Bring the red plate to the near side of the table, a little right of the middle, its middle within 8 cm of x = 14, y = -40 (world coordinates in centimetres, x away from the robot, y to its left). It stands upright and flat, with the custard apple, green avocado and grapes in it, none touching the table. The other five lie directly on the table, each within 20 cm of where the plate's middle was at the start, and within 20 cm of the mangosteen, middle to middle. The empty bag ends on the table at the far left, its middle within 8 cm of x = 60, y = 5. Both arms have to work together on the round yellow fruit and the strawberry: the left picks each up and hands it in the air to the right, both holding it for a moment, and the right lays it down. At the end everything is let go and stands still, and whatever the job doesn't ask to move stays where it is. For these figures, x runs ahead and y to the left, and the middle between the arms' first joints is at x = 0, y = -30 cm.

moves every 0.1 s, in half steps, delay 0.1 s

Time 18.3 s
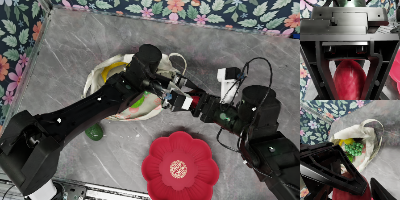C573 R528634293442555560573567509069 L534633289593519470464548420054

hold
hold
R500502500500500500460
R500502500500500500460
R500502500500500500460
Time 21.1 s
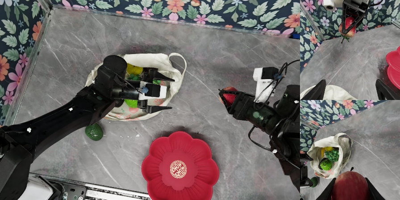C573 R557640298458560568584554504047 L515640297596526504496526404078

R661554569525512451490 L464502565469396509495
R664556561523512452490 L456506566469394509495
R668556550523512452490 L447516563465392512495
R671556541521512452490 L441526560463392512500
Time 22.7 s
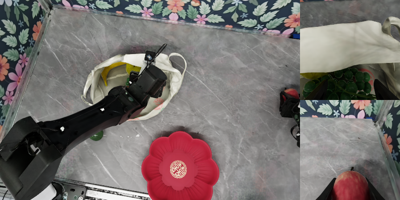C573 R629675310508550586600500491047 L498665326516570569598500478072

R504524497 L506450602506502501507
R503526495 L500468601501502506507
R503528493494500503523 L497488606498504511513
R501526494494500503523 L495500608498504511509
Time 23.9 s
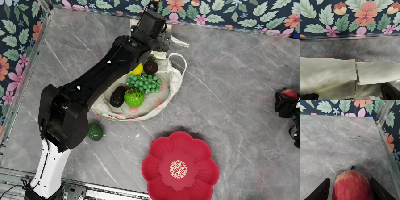C573 R629678310507550586600499492069 L501658362517568571598498478092

L493500507
L493500507
L493498507
L493498505
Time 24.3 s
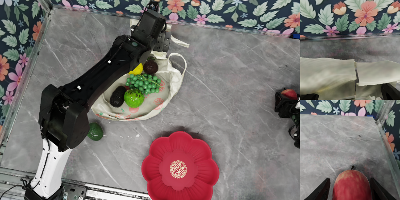C573 R629678310507551586600499492069 L501658363517568571597498478092

L492498503
L494498503
hold
hold
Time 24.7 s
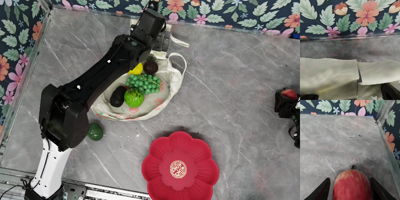C573 R629678310507551586600500492069 L500658363516568571598500478092

hold
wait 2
R501486494 L499484494
R500470486 L498466488
R491428467 L488428465500496500500
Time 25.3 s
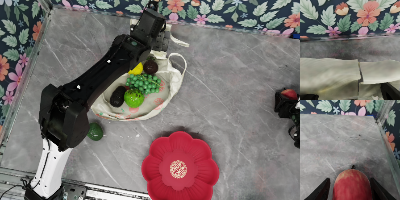C573 R629679310507551586600500492069 L500658363515568571598501478092

R484382452 L479386443502490498500
R439370461497508505500 L453392400505468495493
R393390475488514512500 L429412364507446493493
R351442483476522524500 L419458339507430493488
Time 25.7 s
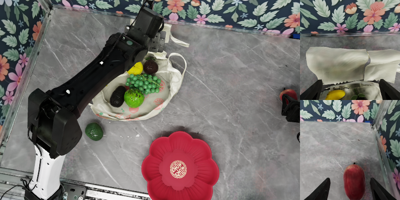C573 R624663304508551586600501490069 L493651355507570571599503487087

R333482484467528532500 L418490343507422493492
R347494478463538534500 L407512353505418495489
R360490472463544532500 L398514358505418495493
R366480473462548530500 L404522392508430497494
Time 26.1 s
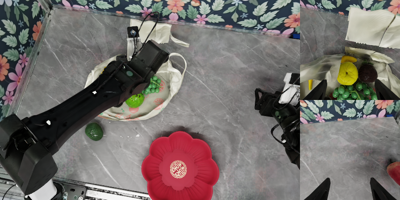C573 R593657304502563578598513487069 L484651331484570569598503519073

R371466480466550528500 L412532419510442496500
R374456486470550525500 L427540473510462496500
R377458481472550525500 L439544512508476499500
R393468479471548521500 L447514549508486497500
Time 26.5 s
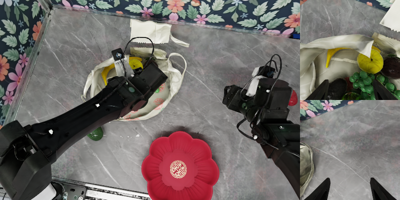C573 R566653304500576565593524472069 L473658320468569564591503542069

R407484478471544519500 L448494569508492499500
R434494478474540512500 L452482577504498501504
R448492482479534509500 L458470582
R471490486485528505500 L462468591502506500511
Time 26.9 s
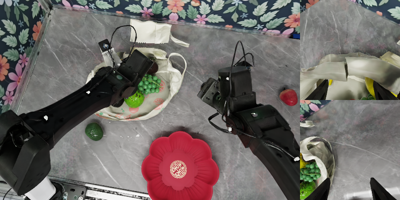C573 R547650303499584555585530456069 L463658331463567564587501549071

R484486490490522502500 L459476596500506500509
R499488494495516497500 L455498600496508501512
R506490497499512494500 L455514600496508501507
R508490501501510494500 L463520587494508501508
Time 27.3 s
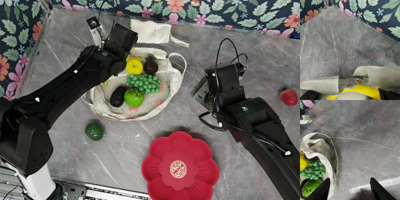C573 R542649301500587549580530448069 L455654348463566565586499550086

R509488505503508493500 L473518573496510501505
R507486507505506493500 L490508550498510500500
R507484507505504493500 L497502533500508498500
R507486507505504495500 L505498517500506498500
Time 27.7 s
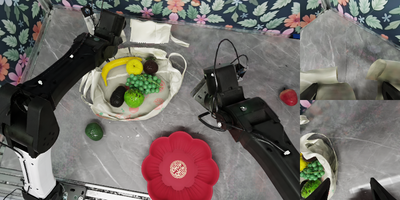C573 R543649301502587549579529446069 L448658359463567564587501549092

R505490503 L508498511500506498500
R504496501 L507500505
L506502501
L506502501
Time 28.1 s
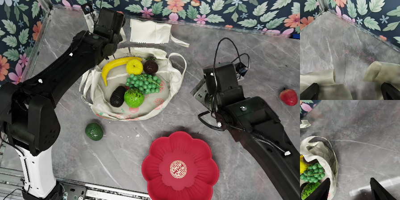C573 R544648301504587550579528445069 L448657361464567565588502548092

L506502501
L504502501
hold
hold
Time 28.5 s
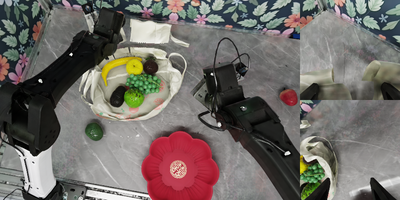C573 R544648301504586550579528445069 L449657361465568565588501547092

hold
hold
hold
R480498501496502503500 L501486496
R464498504495504507500 L503472491
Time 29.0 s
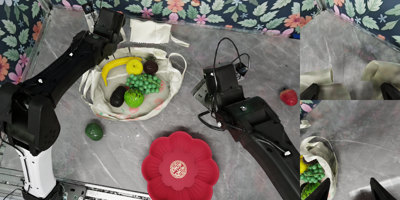C573 R544648301504586550579528445069 L449657361465568565588501547092

R416504509486510514508 L504434473
R382518509477518520508 L505398453500498498500
R350528500468524525510 L479410410492496485500
R339534483462528528506 L456422379487492470500
